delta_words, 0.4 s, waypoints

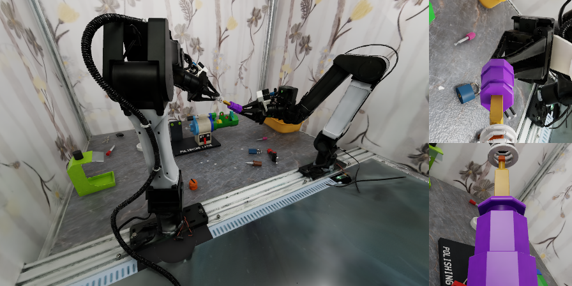R 117 233 707, -100 -2 -5, -3 -57 82, 16. L 1 159 652, 79 49 37, 62 -65 -44, 23. Camera 430, 0 48 88, 100 0 0

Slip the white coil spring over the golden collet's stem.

R down 1 away 1 tipaway 0 close 16 L right 8 down 8 away 8 ccw 1 close 23
